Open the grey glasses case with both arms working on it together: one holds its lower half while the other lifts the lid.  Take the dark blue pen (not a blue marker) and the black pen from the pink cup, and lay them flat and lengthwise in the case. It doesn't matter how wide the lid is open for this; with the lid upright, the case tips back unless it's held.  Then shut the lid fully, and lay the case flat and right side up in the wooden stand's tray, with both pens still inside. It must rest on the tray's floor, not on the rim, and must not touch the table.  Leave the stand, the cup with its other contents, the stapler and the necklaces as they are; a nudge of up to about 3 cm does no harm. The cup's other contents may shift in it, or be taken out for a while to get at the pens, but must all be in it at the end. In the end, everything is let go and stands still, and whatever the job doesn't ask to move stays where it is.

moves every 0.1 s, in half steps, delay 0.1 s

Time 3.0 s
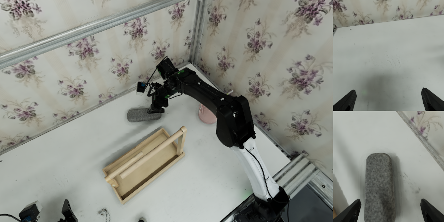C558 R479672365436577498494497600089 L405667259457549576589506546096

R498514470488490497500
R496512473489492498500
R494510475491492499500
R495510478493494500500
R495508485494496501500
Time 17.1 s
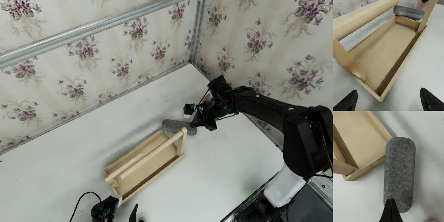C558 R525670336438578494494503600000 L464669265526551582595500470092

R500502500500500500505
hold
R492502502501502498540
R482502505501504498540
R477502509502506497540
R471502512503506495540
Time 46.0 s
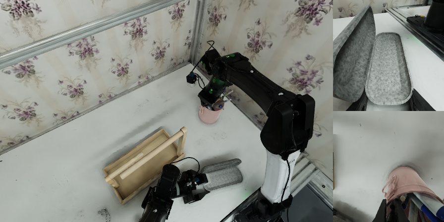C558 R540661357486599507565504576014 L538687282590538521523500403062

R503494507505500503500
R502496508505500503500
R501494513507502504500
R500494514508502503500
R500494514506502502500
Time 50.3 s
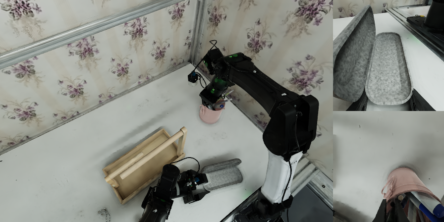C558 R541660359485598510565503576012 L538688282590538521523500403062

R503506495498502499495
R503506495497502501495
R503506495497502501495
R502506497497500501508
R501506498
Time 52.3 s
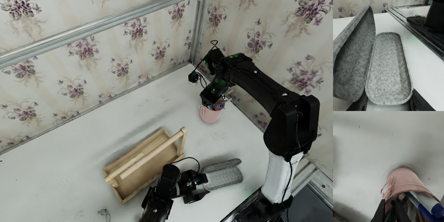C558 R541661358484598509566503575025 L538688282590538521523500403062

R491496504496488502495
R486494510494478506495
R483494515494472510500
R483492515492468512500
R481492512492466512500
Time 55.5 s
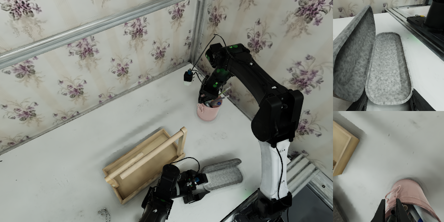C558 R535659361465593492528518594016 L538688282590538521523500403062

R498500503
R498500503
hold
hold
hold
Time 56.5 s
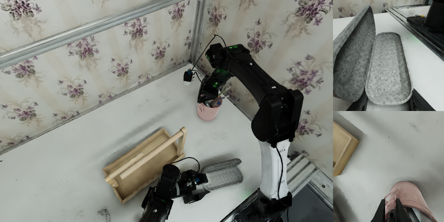C558 R534659361464593493527518595015 L538688282590538521523500403062

hold
R503496499500500500495
R504496500500500500495
R508496498500500500495
R509496496500500500495
R509498496
R507496500
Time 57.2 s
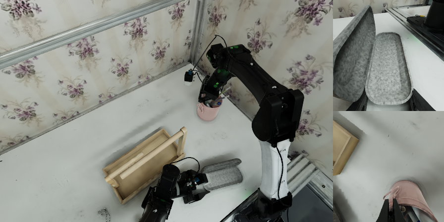C558 R535660361463593492527519595005 L538688282590538521523500403062

R508494503
R510496504
R510496504
R508496503
R508496503
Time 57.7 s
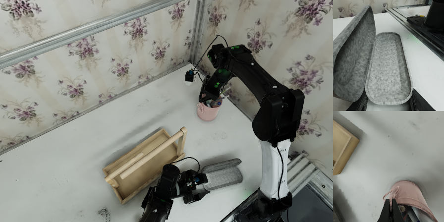C558 R536660362462592492526519595005 L538688282590538521523500403062

R506496502
R506496502
R506496502
R506496502
R506496502
R504496500
R503496499
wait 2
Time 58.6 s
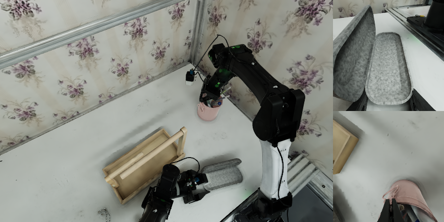C558 R537660362463593493527518595005 L538688282590538521523500403062

hold
hold
hold
R498498499500500500505
R497496501500500500505
R499496502
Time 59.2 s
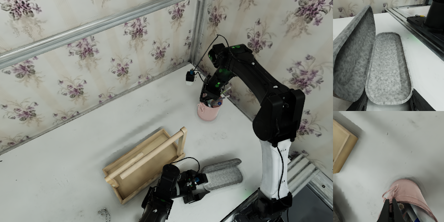C558 R537660362464593493527518595008 L538688282590538521523500403062

R498498503
R501500498
R503502495
R505504492
R508504491
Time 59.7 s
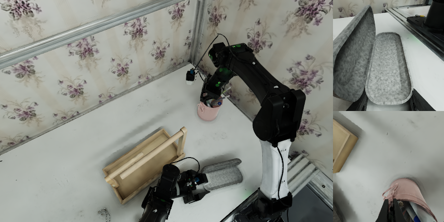C558 R537659362464593493527517595008 L538688282590538521523500403062

R510508492
R510512495
R509514494
R510518495
R507518497
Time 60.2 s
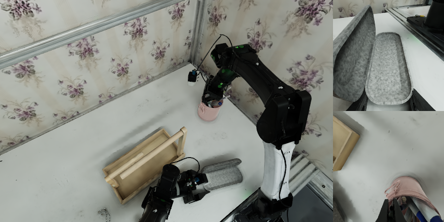C558 R539658360464593494527517595008 L538688282590538521523500403062

R506518499
R503516499
R503516499
R503516499
R503516499
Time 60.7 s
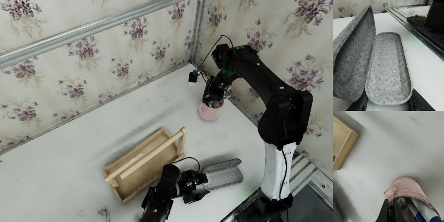C558 R539659360464593494527516595008 L538688282590538522523500403062

R501514498
R500510500
R499504502
R497504501
R497504501
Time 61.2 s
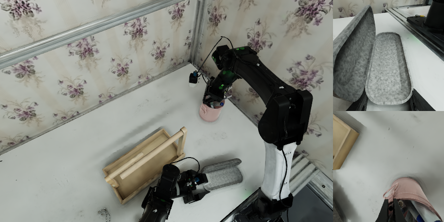C558 R540660360464593493527517595008 L538688282590538522523500403062

R497504501
R497504501
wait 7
R498500499
R498496499
R501496498
R504496498
R507498497
R508500495
R508502495
R510504495
R510504495
R510506495
R509506494
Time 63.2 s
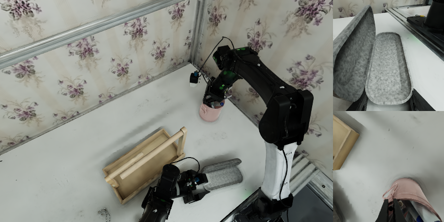C558 R540660360462592493526518595008 L538688282590538522523500403062

R509504494
R509504494
R509504494
R509504494
R509504494
R509504494
R509506494
R509500494
R509494494
R510494495
R510494495
R510494495
R510494495
R510494495
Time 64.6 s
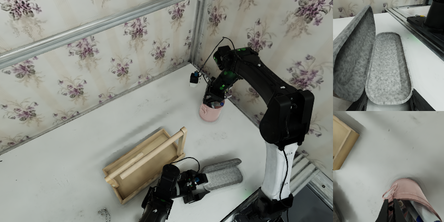C558 R540660360462592493526518595008 L538688282590538522523500403062

R510494495
R507494497
R504494500
R502494504
R500496504
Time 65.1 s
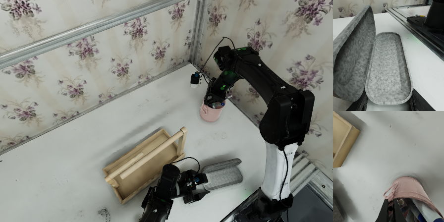C558 R542660359464593492527518595008 L538688282590538522523500403062

R498496503
R495498504
R495498504
R495498504
R495498504
R496498502
R496498502
R496498502
R496498502
R496498502
hold
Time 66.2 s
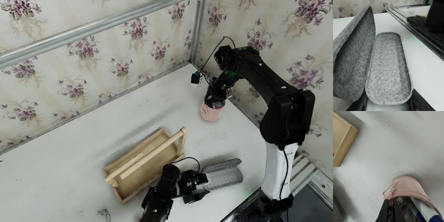C558 R542660359464593493527518595008 L538688282590538522523500403062

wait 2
R501498498
R504500498
R504502498
R506504494
R506508494
R507510493
R510508492
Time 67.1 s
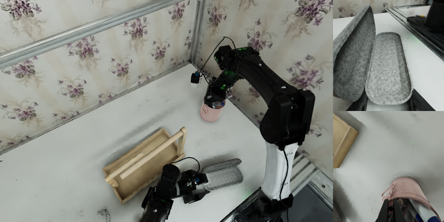C558 R541660360463593494527517595008 L538688282590538522523500403062

R512508493
R513506491
R513506491
R513506491
R512506493
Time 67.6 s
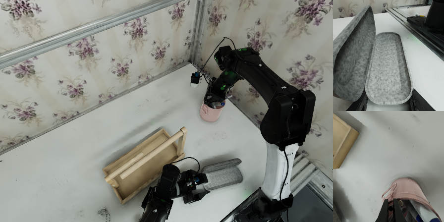C558 R541660359462592494526517595008 L538688282590538522523500403062

R510506495
R508506495
R507506497
R504506498
R504504498
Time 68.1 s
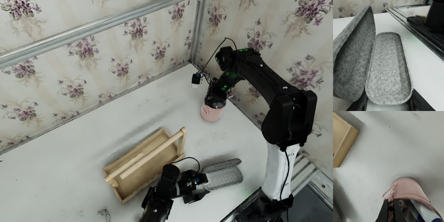C558 R542660359463593493526517595008 L538688282590538522523500403062

R504504498
R504504498
R504504498
R502504497
R502504497
R502504497
R501504498
R501504498
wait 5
R501502498500500500495
R501502498500500500495
R501502498500500500495
R500502500498500499495
R500502500498500499495
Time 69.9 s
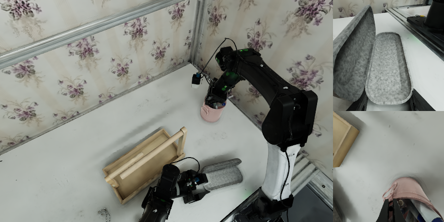C558 R542660359463593494526517595007 L538688282590538522523500403062

R500502500498500499507
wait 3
R497494501500504500500
R494484501503506499500
R489472502506512499500
R484462506508518498500
R480446509513526499500
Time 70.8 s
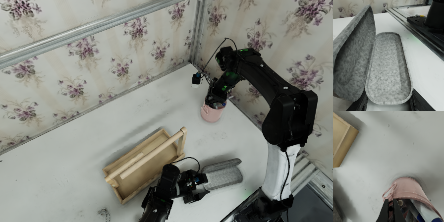C558 R543660359464593494530517594007 L538688282590538522523500403062

R471428512517530499500
R460410515525536502500
R452394519530540505500
R448384526536544506500
R447380531538546508500
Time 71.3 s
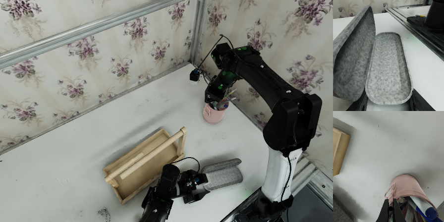C558 R540653358474597505549508587007 L538688282590538522523500403062

R447378535540548509500
R447378535541548510500
R450376530541550510500
R451376528541550510500
R453374525540550511500
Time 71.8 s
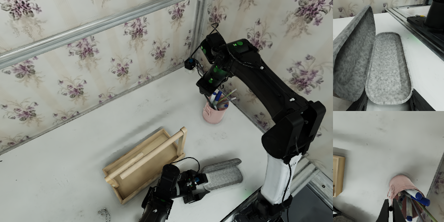C558 R533640362485595526570491571007 L538688282590538522523500403062

R457378523539550510500
R468414517529538511500
R477454514517524511500
R485484509508514510500
R483486513507508512500
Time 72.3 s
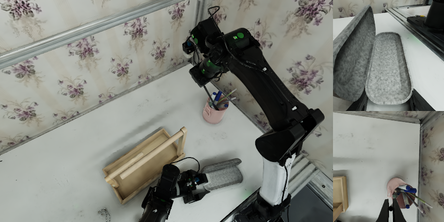C558 R531627363494591542582481554007 L538688282590538522523500403062

R477480514510504514500
R474478514510502514500
R474478514510500514500
R476480511510498511500
R481484507506496509500
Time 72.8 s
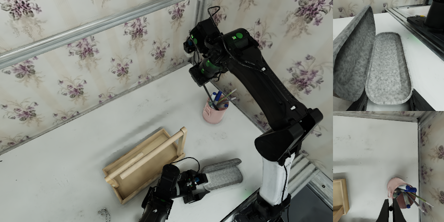C558 R530626364493589544584482551007 L538688282590538522523500403062

R486488503505496508500
R493490500
R497494498
R500496496
R503498495
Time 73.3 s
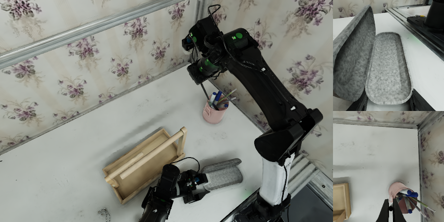C558 R528625365489588546584483552007 L538688282590538522523500403062

R503498495
R503498495
R505496496
R505496496
R503494495
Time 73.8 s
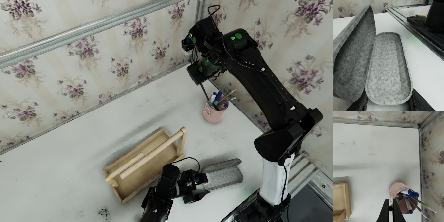C558 R528626365490588545584483552007 L538688282590538522523500403062

R502492497
R500494500
hold
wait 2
R514500478492514505508
R526502455486528510500
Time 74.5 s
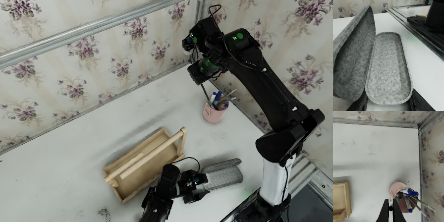C558 R528625365489588546584484551007 L538688282590538522523500403062

R539506435481542514500
R547508426478548517500
R548514431477552518500
R548524436475554520500
R550536440473554521500
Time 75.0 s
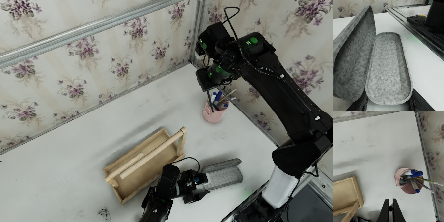C558 R535625351491592539595496531007 L538688282590538522523500403062

R554538442473554521500
R557536444473554521500
R554532444474554522500
R552532441474554522500
R552532441473554521500
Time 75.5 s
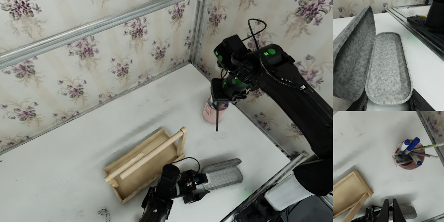C558 R546630339490595528599510500007 L538688282590538522523500403062

R551532438473554521500
R551532435471552519500
R551534428471552519500
R549532422469552518500
R547534419469552518500
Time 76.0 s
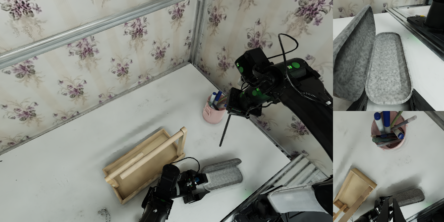C558 R557634327485597520592521467007 L538688282590538522523500403062

R545534417469552518500
R541538417469552516500
R538538418469552516500
R534544417467552515500
R531548418467552515500
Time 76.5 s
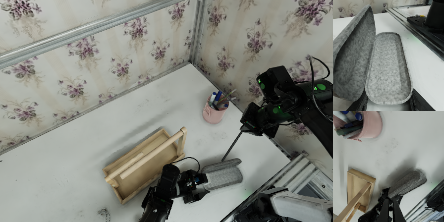C558 R565639313479597514575525438007 L538688282590538522523500403061

R524556421467552515500
R519562425469554516500
R513572435470554517500
R506578447473552516500
R498584463477550514500
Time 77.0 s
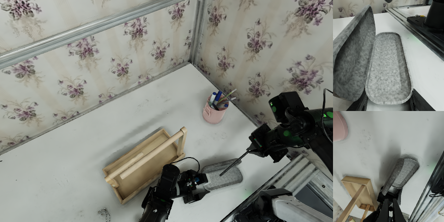C558 R570651299473596508549520415007 L538688282590538522523500403061

R494588475480548513500
R494566487485536509500
R495566492487534509500
R496572495488532507500
R498562492490526505500
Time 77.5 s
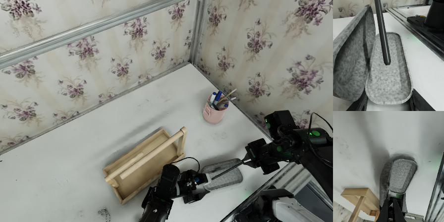C558 R569665295469595507529516406007 L538688282590538522523500403061

R499566494491518504500
R500564500496512502500
R502560497494508501500
R503556492493508500500
R504548493496506500500
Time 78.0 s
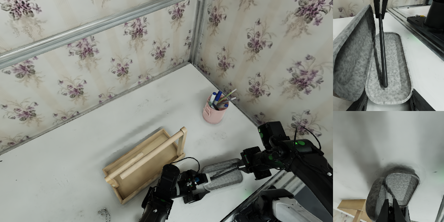C558 R569676294469595508524516404007 L538688282590538522523500403061

R506550487494506498500
R508546484492506497500
R507538485492506497500
R504534483491504499500
R503532481489504498500
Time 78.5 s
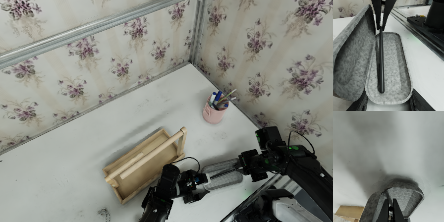C558 R569682294470595510523518404007 L538688282590538522523500403061

R501532477488504500500
R501532477487504499500
R502532475487504499500
R502526478487504499500
R501520479489504498500
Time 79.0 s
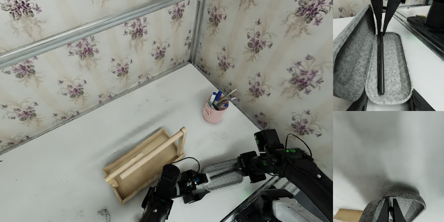C558 R569685294470595511522519404007 L538688282590538522523500403061

R501518479489504498500
R502518478487504499500
R504520474485502498500
R504520474485502498500
R504516479489502498500
R503516481489502498500
R503516481489502498514
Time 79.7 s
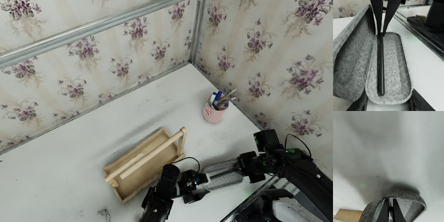C558 R569685294470595511522518404007 L538688282590538522523500403061

R503516481489502498507
R503516481489502498500
R504514483492502497500
R504514483492500497500
R504514483492500497500
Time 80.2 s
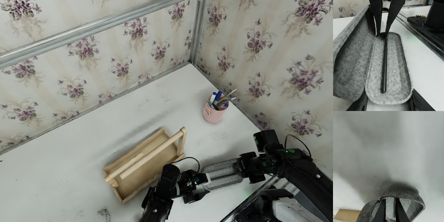C558 R569685293469594511521517404015 L538687282590538522524500403061

R505514484492500497500
R505476482492500497500
R506438480492498497500
R505422477493486496500
R504416483499472494500
R504436474497458493500
